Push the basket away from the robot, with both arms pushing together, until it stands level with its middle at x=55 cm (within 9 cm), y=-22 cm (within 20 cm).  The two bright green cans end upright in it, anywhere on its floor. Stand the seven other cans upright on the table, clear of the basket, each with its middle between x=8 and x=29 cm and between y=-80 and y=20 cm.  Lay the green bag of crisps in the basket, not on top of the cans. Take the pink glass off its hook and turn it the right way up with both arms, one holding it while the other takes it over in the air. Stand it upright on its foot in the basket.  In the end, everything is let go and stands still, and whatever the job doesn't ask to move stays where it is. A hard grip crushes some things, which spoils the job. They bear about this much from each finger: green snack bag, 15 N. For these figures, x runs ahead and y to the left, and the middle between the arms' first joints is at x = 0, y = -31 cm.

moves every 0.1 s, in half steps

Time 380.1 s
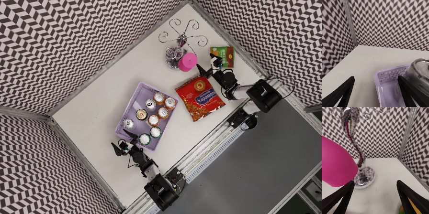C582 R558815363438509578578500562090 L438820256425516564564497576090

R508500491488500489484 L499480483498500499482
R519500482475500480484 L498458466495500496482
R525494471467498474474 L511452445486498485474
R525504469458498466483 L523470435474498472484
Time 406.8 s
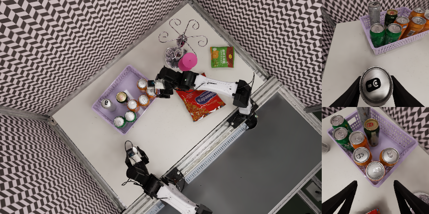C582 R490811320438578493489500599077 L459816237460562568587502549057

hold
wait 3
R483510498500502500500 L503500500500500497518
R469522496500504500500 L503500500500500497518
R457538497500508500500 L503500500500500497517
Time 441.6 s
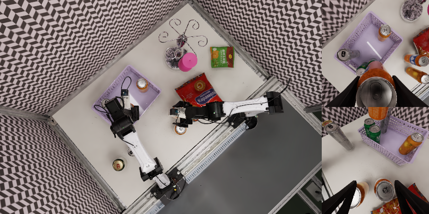C582 R513807284428569501502500600080 L458785286501592540600498502066

R463508526502492501500 L500426409525468511490
R470506516502492501500 L494428449528478514490
R470508516503492503500 L489438455528476514490
R470508519502494501500 L488448453525476514490
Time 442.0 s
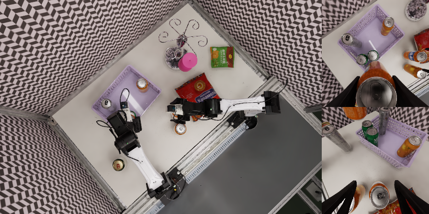C582 R510806288427569500500500600080 L459782274494591541599499515066

R465510528 L490456433522472511490
R472510520 L492446448522478511490
R473510519502494501500 L492440448523478513490
R472512520502492501500 L494446444522476514490
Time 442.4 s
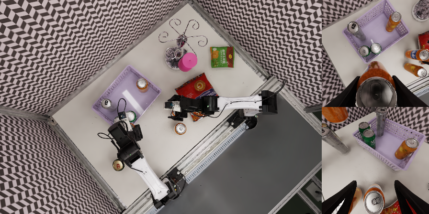C582 R507807292427568500500500600080 L459782263489591540596500527066

R464510529502494501500 L495460424519472512490
R470510522502494501500 L495458442518478513490
R470510519502494501500 L494454444519478514490
R472512520502494501500 L496456441518476513490
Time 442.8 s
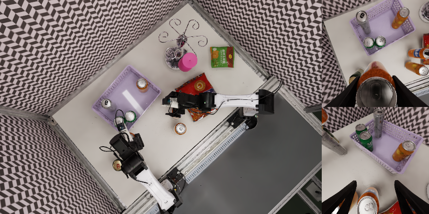C582 R504807296426568500500500600080 L459781252483590539592501538066

R465512528502494501500 L495466424515472510490
R473514522 L496462444516478512490
R472514520502494501500 L500464439514480512490
R472512520502494501500 L503468433512478511490
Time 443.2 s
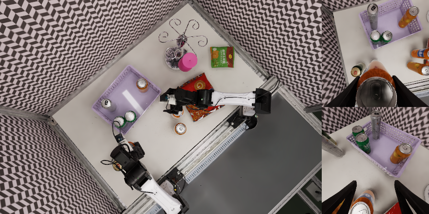C582 R501807300426567499499500600080 L459780241477590538587501550066

R465512528502494501500 L502474416511474509490
R472514523 L503472436512480511490
R472516523500494500500 L506478439512482511490
R470516522500494500500 L505488437509482511490
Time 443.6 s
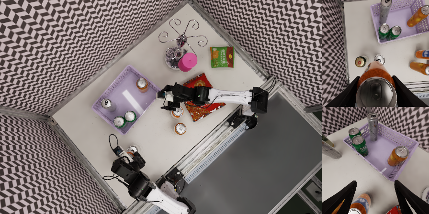C582 R497807305425566499499500600080 L459781229471589534579501562066

R466516529500494500500 L504496423509478511490
R473516522 L505490446508488512490
R474518520500494500500 L508506464509494514490
R473518522500494500500 L503528479511500512490
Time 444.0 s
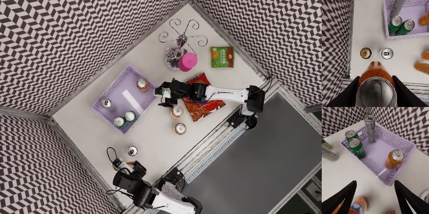C582 R494807309425566499499500600080 L460785218468590529570502571066

R468518528500494500500 L500548476511498512490
R465520533500494500500 L489548488511500518490
R465520533500494500500 L481546507513506522490
R467522532500492500500 L476546519514508523490
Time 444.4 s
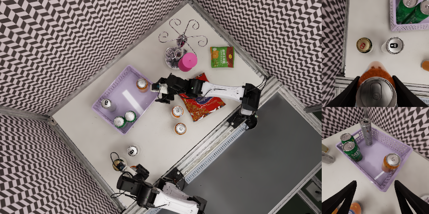C582 R490807314424565499499500600080 L462798212471592526567500574066

R477522520501494498500 L473520522516508525490
R478524518500494497500 L470518522514506526490
R476524521500494497500 L469524523516506527490
R469524529498494499500 L472544520516506525490
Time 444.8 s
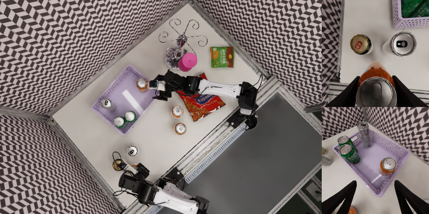C582 R487806318423563498498500600080 L462809213470591527568500574066

R479528524498494496500 L474524520513506522490
R481532521498494496500 L470516522514506523490
R480530520498494496500 L463508524514506526490
R477530523498494496500 L467516522513506525490
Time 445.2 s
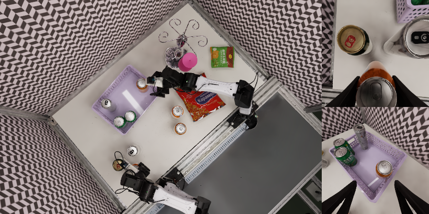C582 R483806323422562498497499600080 L462821212470592527568500574066

R484532518498494493500 L472504520513506522490
R485534517498494493500 L470496522513506522490
R487534512498494493500 L467490522513506525490
R485534514498494493500 L470490522514506523490
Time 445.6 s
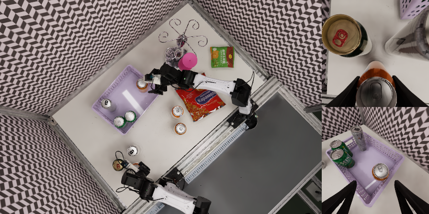C582 R480806326421562498497499600080 L462827213470591528568500574066

R489536512498496493500 L474486520513506522490
R491534511498496493500 L478482518511506518490
R491536511498496493500 L487488515509506511490
R488534511497494495500 L494492510506506508490
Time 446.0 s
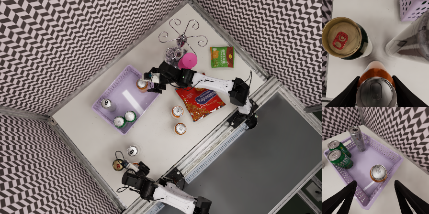C582 R479806327421562498497499600080 L461827213467590529568501573066

R488534514497496495500 L498496509506506505490
R489536512498496493500 L501498508506506502490
R493536508498496493500 L501498508506506502490
R496534502498494493500 L501498508505506504490
